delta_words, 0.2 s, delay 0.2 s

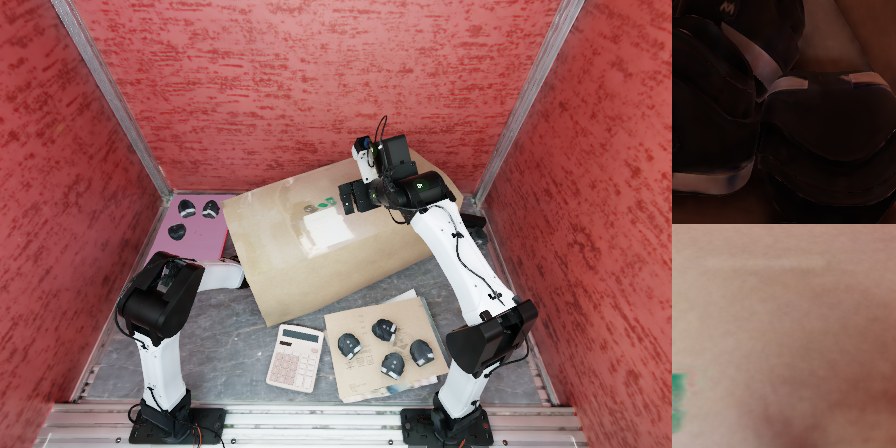R 65 541 548, -31 66 68, 91 0 41, 90. L -76 846 475, 80 59 12, 16 -2 -99, 65. Camera 878, 1 77 64, 100 -1 0

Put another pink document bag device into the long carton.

R right 0 open 1 L left 42 up 23 near 21 cw 2 tipright 6 open 1
